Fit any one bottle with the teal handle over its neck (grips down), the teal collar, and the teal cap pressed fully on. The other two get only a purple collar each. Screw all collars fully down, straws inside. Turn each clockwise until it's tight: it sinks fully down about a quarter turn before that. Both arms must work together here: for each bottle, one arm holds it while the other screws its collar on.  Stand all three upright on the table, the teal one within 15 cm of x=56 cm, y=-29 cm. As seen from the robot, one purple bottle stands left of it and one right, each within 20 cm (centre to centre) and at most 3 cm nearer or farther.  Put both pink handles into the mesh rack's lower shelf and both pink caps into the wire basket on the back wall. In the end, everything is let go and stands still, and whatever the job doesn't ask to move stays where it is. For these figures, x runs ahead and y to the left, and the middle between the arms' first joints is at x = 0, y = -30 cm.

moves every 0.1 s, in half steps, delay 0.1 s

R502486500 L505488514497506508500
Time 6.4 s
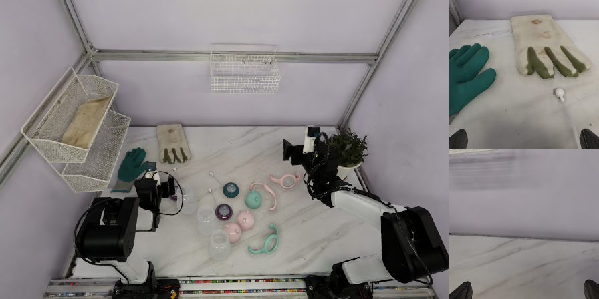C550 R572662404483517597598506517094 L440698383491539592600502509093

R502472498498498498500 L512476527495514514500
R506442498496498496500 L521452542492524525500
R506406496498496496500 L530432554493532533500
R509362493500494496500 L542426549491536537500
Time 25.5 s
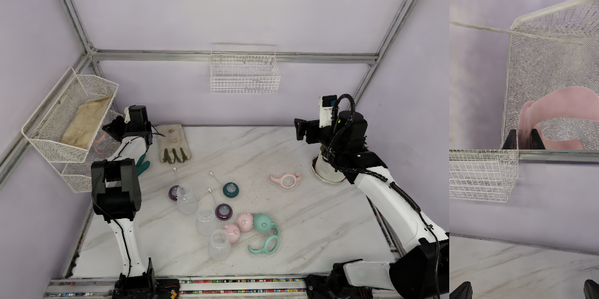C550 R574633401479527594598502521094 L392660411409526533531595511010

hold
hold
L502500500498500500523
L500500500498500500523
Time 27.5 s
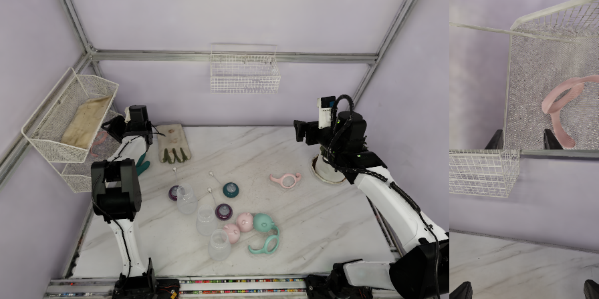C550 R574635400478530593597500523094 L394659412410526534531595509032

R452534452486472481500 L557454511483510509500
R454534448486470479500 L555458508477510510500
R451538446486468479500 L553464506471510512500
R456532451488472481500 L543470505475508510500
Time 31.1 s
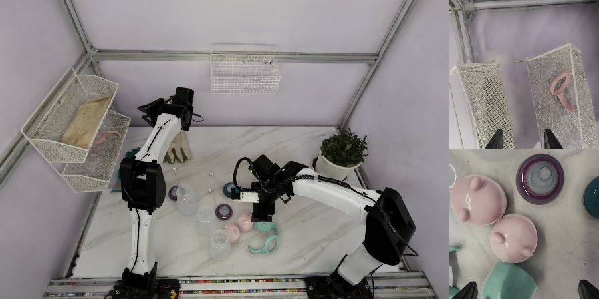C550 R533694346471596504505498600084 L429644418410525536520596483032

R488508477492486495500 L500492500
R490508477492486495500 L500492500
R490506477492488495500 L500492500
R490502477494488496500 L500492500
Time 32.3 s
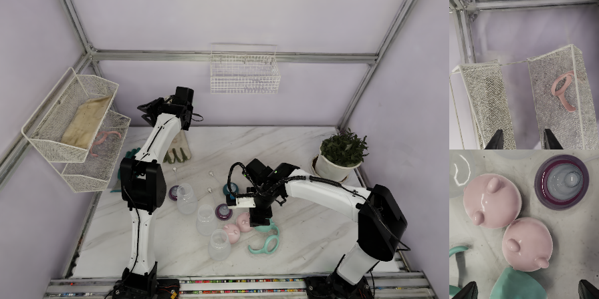C550 R531697343475597499497501600084 L429643418410525537520597484032

R498498494
R498498496
L500506500
L500506502
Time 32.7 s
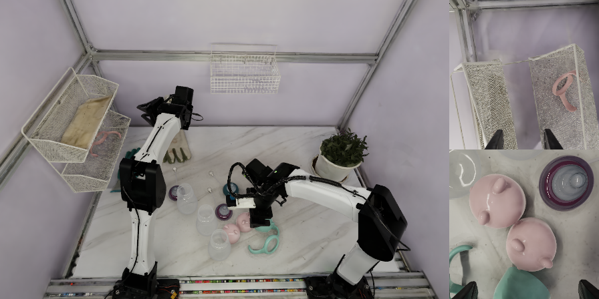C550 R531696342475597497497502600084 L429642417410525537521597485032

L500506502
L502506500
L500506500
L500506500
L500506500
L502506500
L500506500
L500504500
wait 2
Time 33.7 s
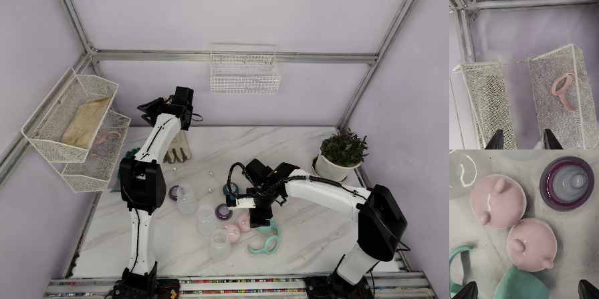C550 R531696342475597497496502600084 L429643417410525537520597484032

hold
R498516506
R497530510
R493550511
R494562506
R496562502
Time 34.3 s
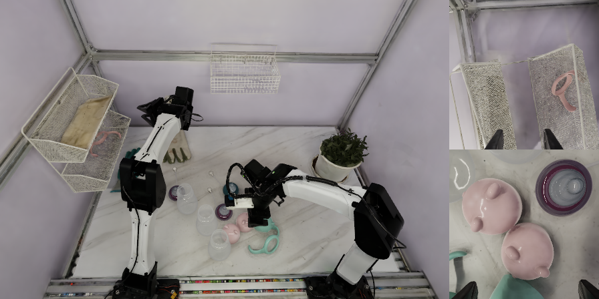C550 R529700343474597497496502600084 L429643417410525537520597484032

R498546502
R496536502
R496532500
R498534498
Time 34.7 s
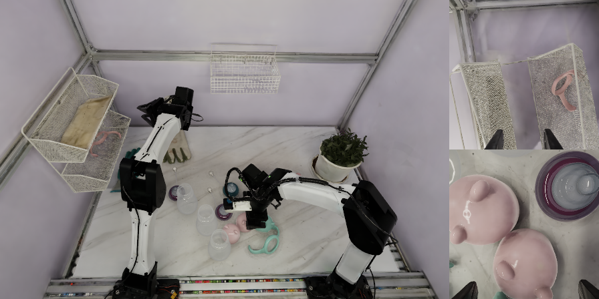C550 R528705344474597498496502600084 L429643417410525537520597484032

R500536494
R499532492
R499532492
R502532494
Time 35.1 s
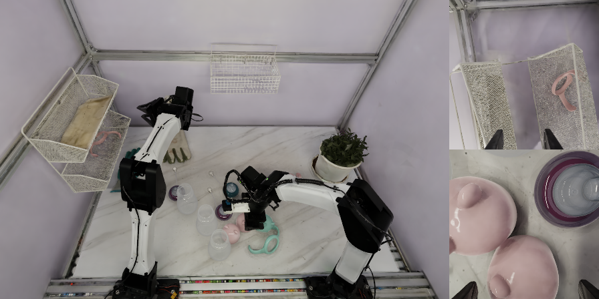C550 R527709344473596498496501600084 L429643417410525537520597484032

R504528494
R505524492
R505518492
R507516491496502496495
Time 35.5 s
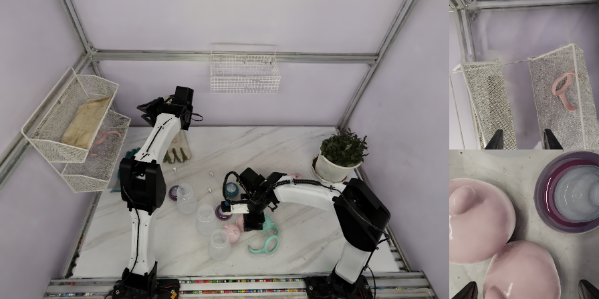C550 R527710344473596498495501600084 L429642417410525537521597484032

R509516491496502496495
R509516491496502496490
R507514491496502496490
R506508496498502498490
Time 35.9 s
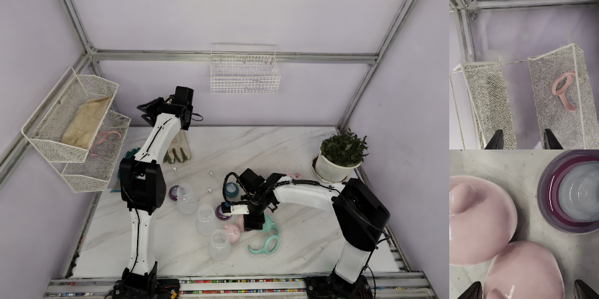C550 R527712344474597497495502600075 L429642417410525537521597484032

R502504498500502498490
R500500500500500500490
R500498500500500500490
R500498500500500500495
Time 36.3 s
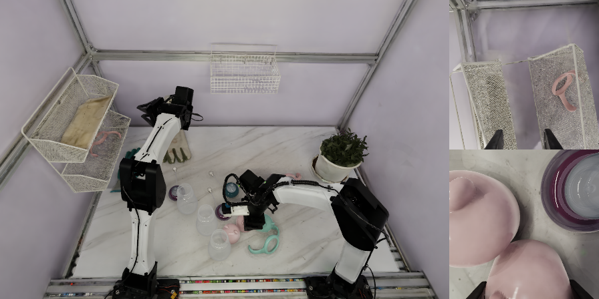C550 R528713343475597496496503600066 L429642417410525537521597484032

R500498500500500500495
R500498500500500500495
R500498500500500500505
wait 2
R499498508
R497498514
R494496525
R491496533
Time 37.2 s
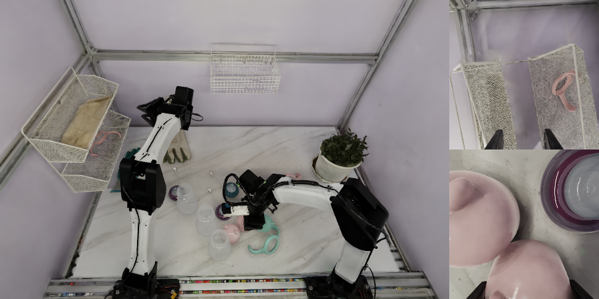C550 R527713344475597496496503600065 L429642417410525537521597484032

R489494539
R491492541
R493480541
R495470539
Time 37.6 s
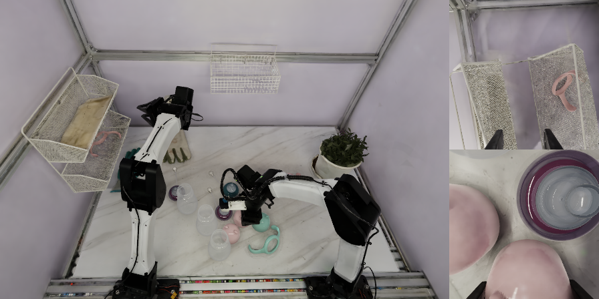C550 R525712348475597497497503600065 L429642417410525537521597484032

R497450536
R501436532
R504418528502502504500
R510404525502506506500
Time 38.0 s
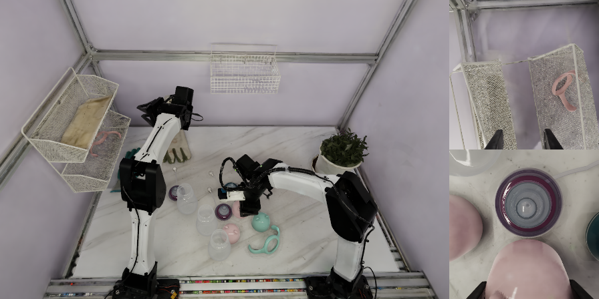C550 R524705355474596498497501600065 L429642417410525537521597484032

R523392532509516513500
R526370546516526523500
R531354556522534530500
R527348562525538536500
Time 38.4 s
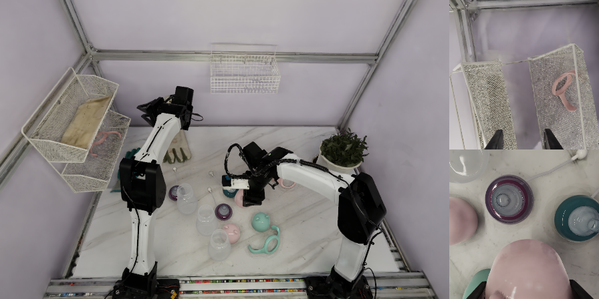C550 R526692360469595504506498600065 L429642417410525537521597484032

R527354562527540536500
R529360562527540536500
R527360564529540538500
R528356568531540540500
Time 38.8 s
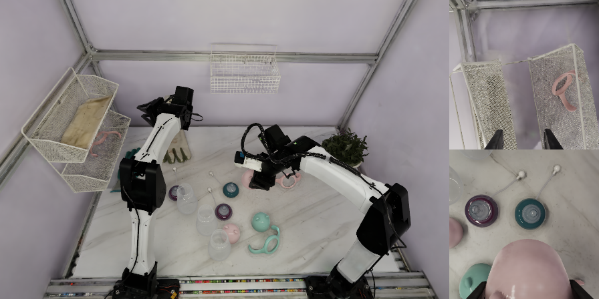C550 R532674368458588521526490596065 L429642417410525537521597484032

R526352570533540541500
R528348570535538541500
R530346570537538541500
R532344570538538543500
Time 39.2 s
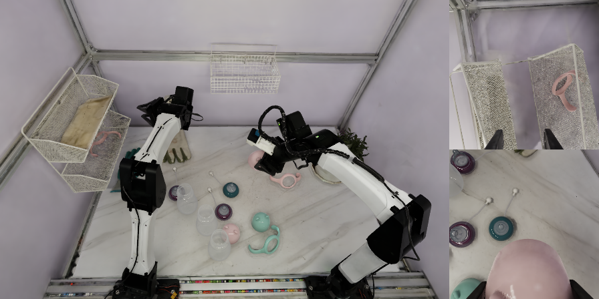C550 R536658377452578540547485587065 L429642417410525537521597484032

R534342570540540543500
R538338569542540543500
R544336569544540543500
R534366551537530533500
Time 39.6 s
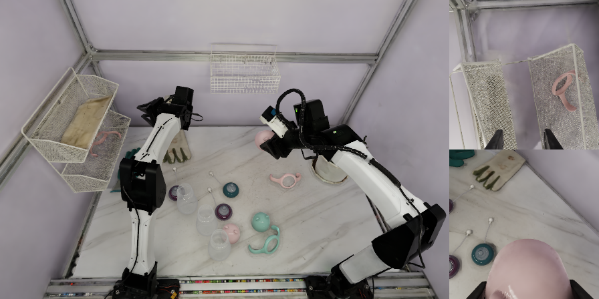C550 R541642386448564557564485575065 L429642417410525537521597484032

R538364551537532533500
R542358553539534535500
R555340562543540539500
R546362548539532531500
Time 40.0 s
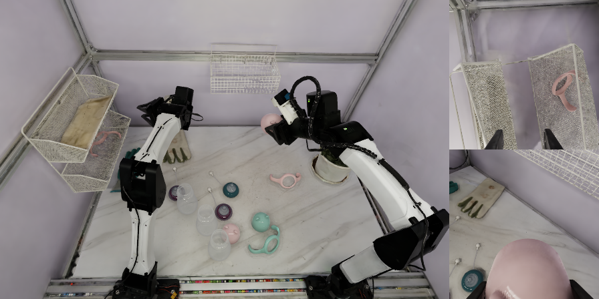C550 R545630394450551570576488564065 L429642417410525537521597484032

R548360548541532531500
R552360550541534533500
R563350557543538539500
R552374548539530531500
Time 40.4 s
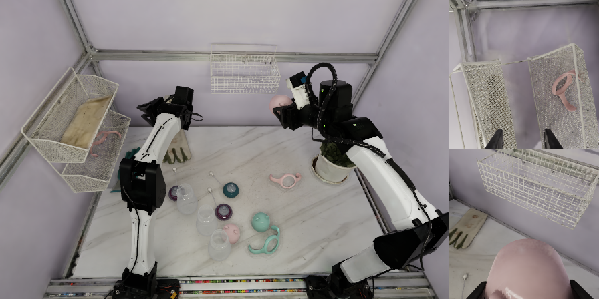C550 R550617400455536582586492551065 L429642417410525537521597484032

R552376548539530531500
R550388544534530529500
R556380546537530531500
R547398530532524526500
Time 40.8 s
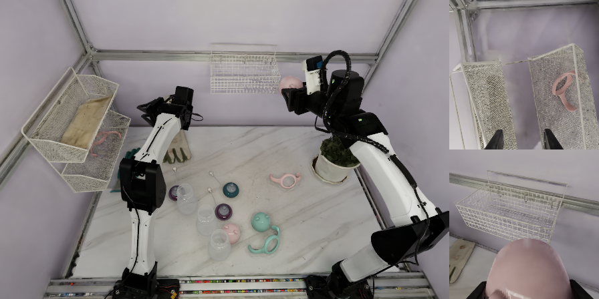C550 R556606408462522590592498540065 L429642417410525537521597484032

R535418515528518518500
R525436506523512512500
R520442504519510509500
R518448503519510507500
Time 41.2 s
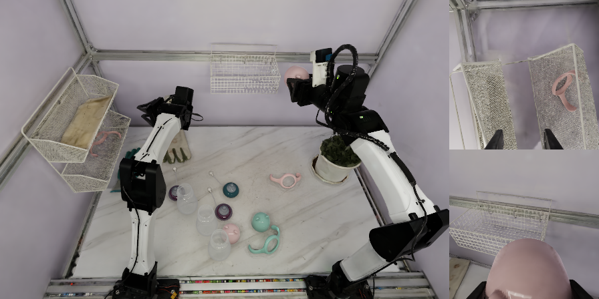C550 R558600410466515593594502534065 L429642417410525537521597484032

R518450503516508505500
R516454501516508505500
R514464499512506503500
R508480499508502501500
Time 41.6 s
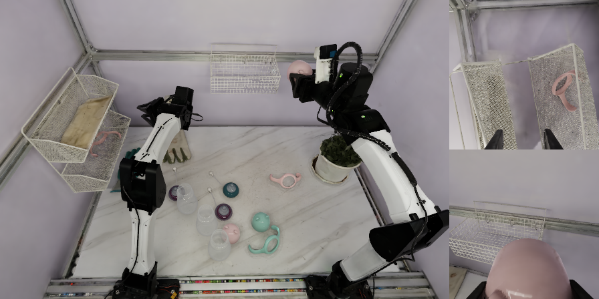C550 R560596411468509594595502532065 L429642417410525537521597484032

R504490498
R502496498
R498498496
R498498496
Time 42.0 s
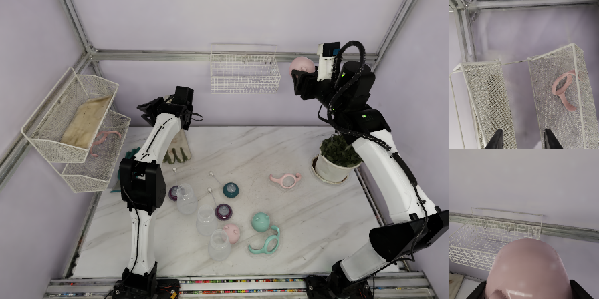C550 R561594412470506595595502530065 L429642417410525537521597484032

R498498496
R498500496
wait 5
R486494523504494500500
R472486548510486501500
R470486553510486501500
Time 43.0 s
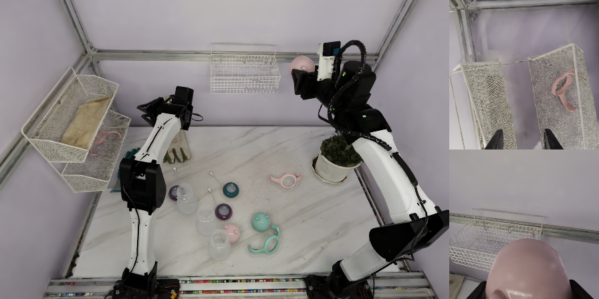C550 R560592412468504595595502532065 L429642417410525537521597484032

R464498571510484499500
R458502578512482499500
R451490586518480499500
R461494567514484499500
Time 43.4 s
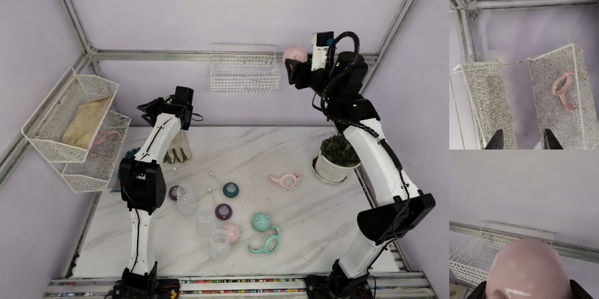C550 R555589422461498592592501539065 L429642417410525537521597484032

R461496567514482499500
R459494569516482499500
R461492569518482501500
R465522567508486497500
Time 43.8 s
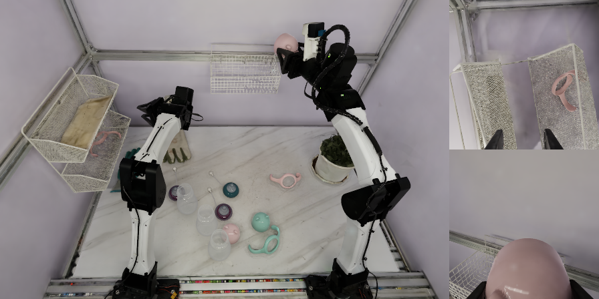C550 R549585431453489588588497547065 L429642417410525537521597484032

R471548561498490496500
R478562554492494495500
R484576549486496495500
R488586547481498493500
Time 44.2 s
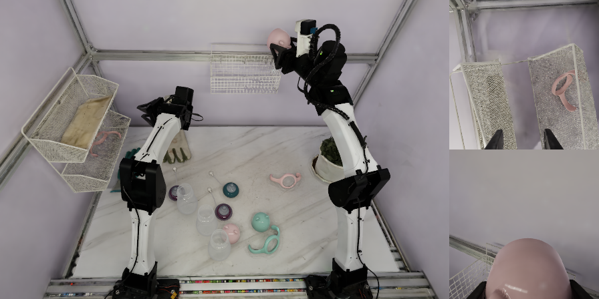C550 R545587438449486585586495551065 L429642417410525537521597484032

R490588549479500494500
R492592549479502494500
R492592547480502496500
R494592545480502496500
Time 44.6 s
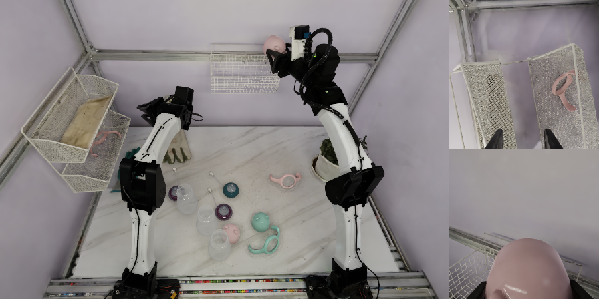C550 R544593442448491585585496552065 L429642417410525537521597484032

R494594545480502496500
R494602549477502494500
R494608551477502494500
R494608549477502494500
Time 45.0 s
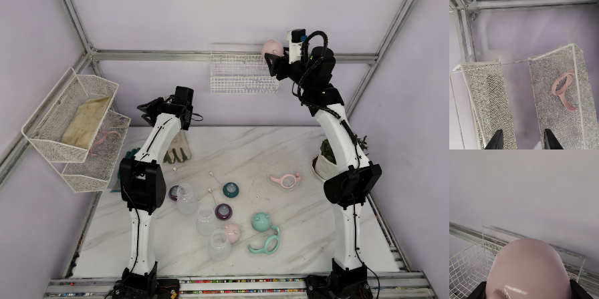C550 R543598445448494585585497552065 L429642417410525537521597484032

R495600543477502494500
R495586537482502495500
R497582534482502495500
R497578532484502495500
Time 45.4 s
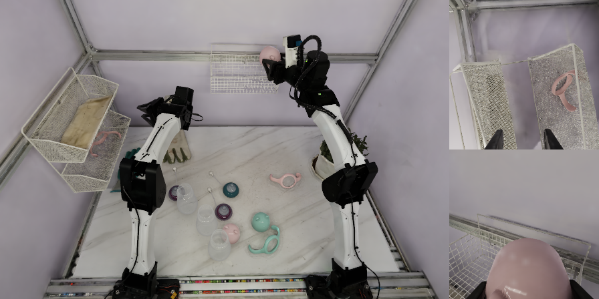C550 R543605447448499585585498552065 L429642417410525537521597484032

R497578532484502495500
R497578532484502495500
R497580532484502495500
R497580532482502495500
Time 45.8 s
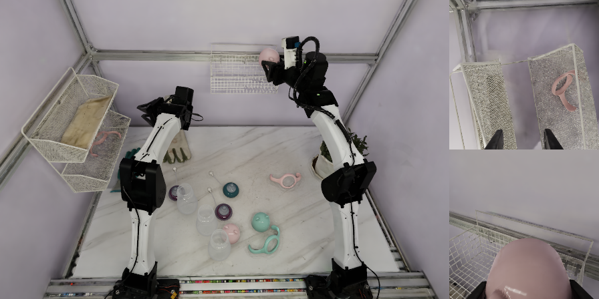C550 R542607448448500585585499552065 L429642417410525537521597484032

R498578530484502495500
R498572528484502495500
R500562524486502497500
R500558524488502497500
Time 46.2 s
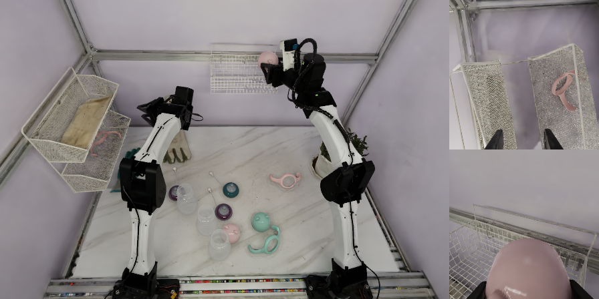C550 R542610449448502585585500552065 L429642417410525537521597484032

R500556524488502497500
R500556524488502497500
R500550520490502497500
R501532512494500498500
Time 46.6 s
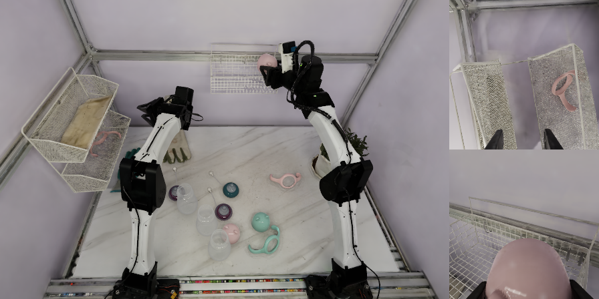C550 R542614451448505585585500552065 L429642417410525537521597484032

R500516504
R500516504
R500516504
R500516504
R500516504
R500516504
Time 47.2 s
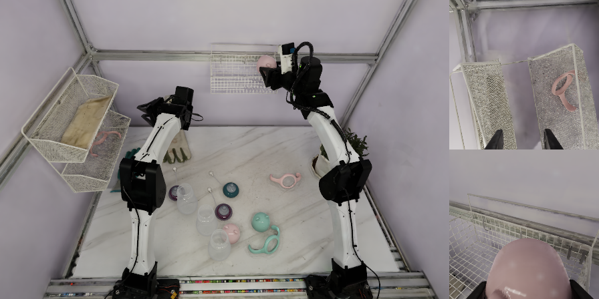C550 R542615452447505585585501553065 L429642417410525537521597484032

R500516502494502498500
R500508502494502498500
R500500502494502498500
R500498502494502498514
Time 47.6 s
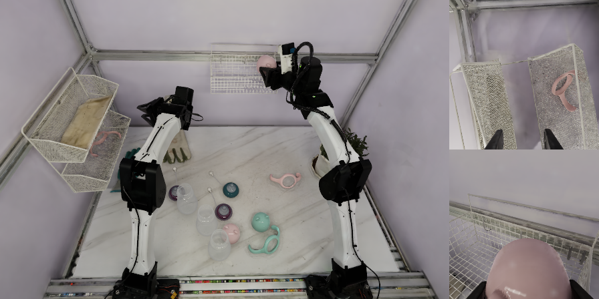C550 R542615452447505585585501553065 L429642417410525537521597484032

R500500502496502498511
R502500498498502498507
R500498496
hold
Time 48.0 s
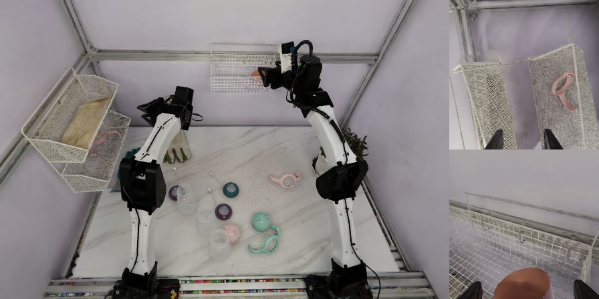C550 R542615452448507585585501552077 L429642417410525537521597484032

hold
hold
hold
hold
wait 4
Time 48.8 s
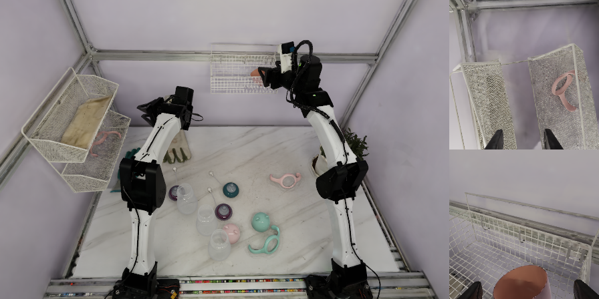C550 R542615452448507585585501552077 L429642417410525537521597484032

hold
hold
hold
hold
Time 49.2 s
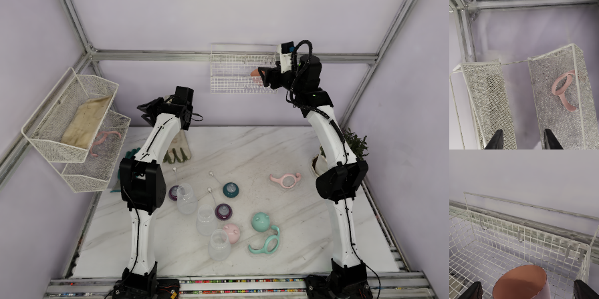C550 R542615452449508586586501551077 L429642417410525537521597484032

R501476488504498502500 L528508498496508500500
R502454480510498503500 L558516495492516499500
R502454480510498503500 L556516496492514499500
R502430474517498507500 L567512489490518497500
R503406466523498508500 L567508483490520497500
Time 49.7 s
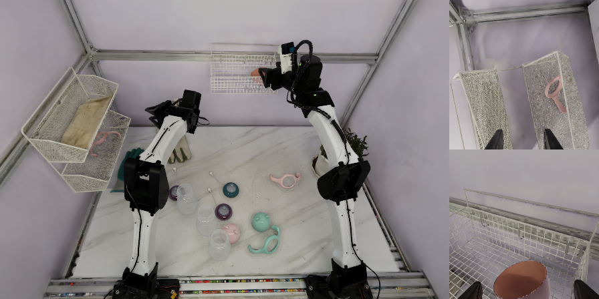C550 R543616451449510586586500551077 L437646418413526542519596480032

R505386457527496510500 L572516476488522495500
R505384457529496510500 L552508476490516497500
R506366449533496511500 L558498473494518494500
R505356443537496513500 L560494469494520494500
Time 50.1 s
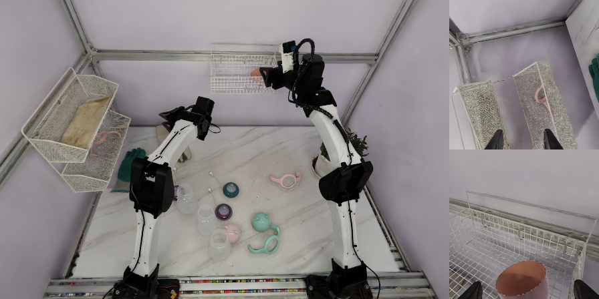C550 R543613449449509586586500551077 L448651417418530549517594471032

R507348439539496515500 L571500464492524495500
R506362449537496513500 L550492472494518494500
R505378459535496513500 L530486479498512496500
R503384462535496513500 L534490479496512496500
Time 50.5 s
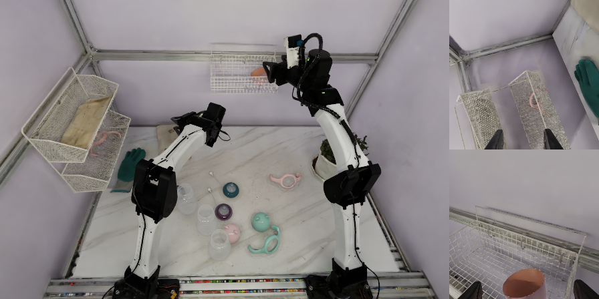C550 R545605445449504586586498551077 L459654415424534556515592465032

R505382457535496513500 L548498474494518496500
R506370449537494513500 L568504468490524495500
R506370449537496513500 L560500471492520497500
R502378454535494513500 L562498473494520494500
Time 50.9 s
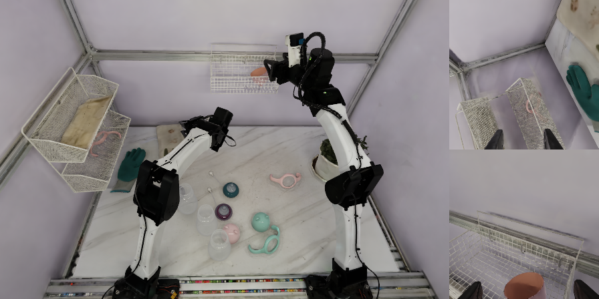C550 R545602444449502586586498551077 L467657413429537560513591460032

R501392460533494511500 L560502471492522495500
R501406468529496512500 L568510468490524497500
R500412470527494510500 L550502474492520497500
R500414470527494510500 L558498475494522494500
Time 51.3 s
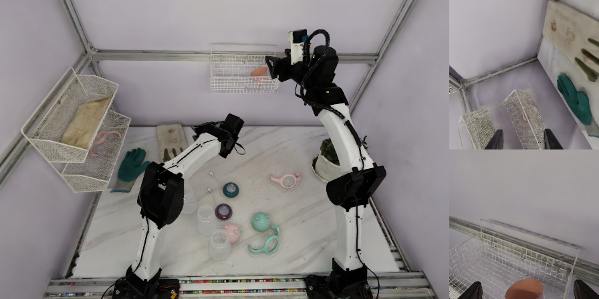C550 R545598442449498586586497551077 L478660410436541565509588454032

R502416470527496510500 L560500475494522494500
R502422472525496510500 L570504472494526494500
R500438478519496509500 L554498478494520494500
R499468490510498505500 L560500475494522494500
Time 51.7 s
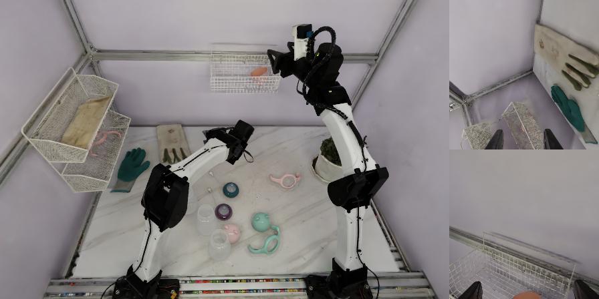C550 R546589439449489585586494551077 L489664407445545570505586449032

R496498502 L562500477494522494500
R497518510 L574506476494526494500
R499522512 L557506479494520496500
R499522512 L563512479494522496500
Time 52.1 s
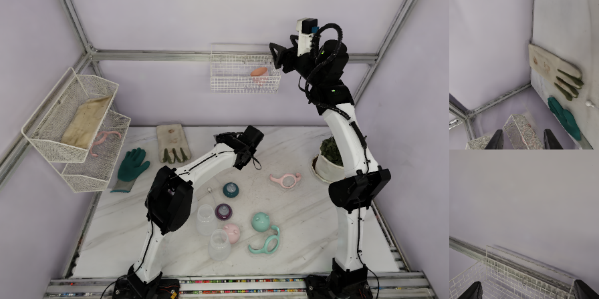C550 R546584437448484584586494551077 L499666404454548575501584446032

R499522512 L565520479492524497500
R499520510 L576528476490528497500
R497520510 L559528479490522499500
R497520510 L565532479490524501500
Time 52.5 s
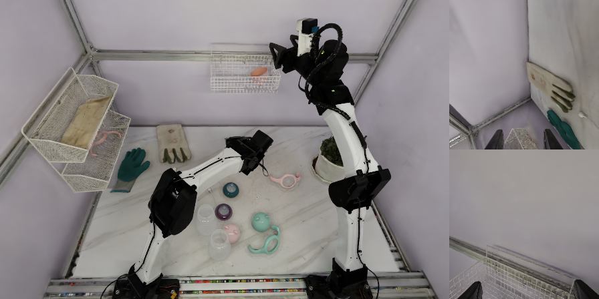C550 R546584437448484584586494551077 L510667401464551578497583445032

R499518508 L568540478488526501500
R499518508 L578546478486528501500
R498514506 L563542481488524503500
R498506504 L567540479490524501500
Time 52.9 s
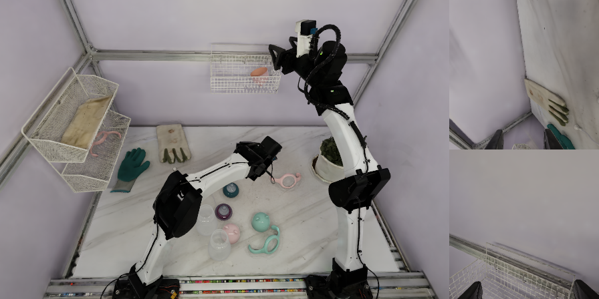C550 R546586438448485584586494551077 L520671398474554580490581442032

R500504504 L571532480492526499500
L580534477492530499500
L565532481492524501500
R500494498 L569534480492526501500
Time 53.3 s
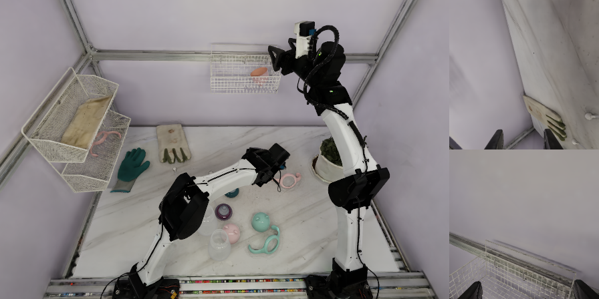C550 R545588439448487585586495552077 L531675395483557581483579441032

R500490496 L573532480492526499500
R502488496 L585532479492530497500
R502490496 L571522484494524496500
R502494498 L573520482494526494500
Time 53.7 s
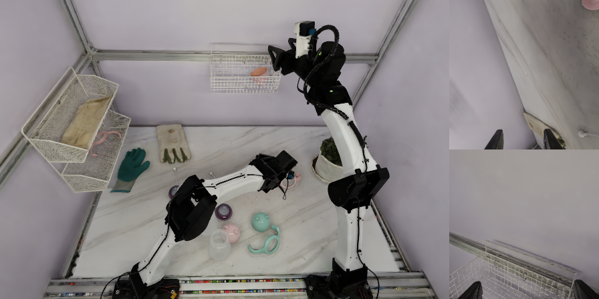C550 R545587439448486584586495551077 L541681392493560579475576440032

L577522482496528494500
L587526479496532494500
L571522480496526496500
L574524478496528496500
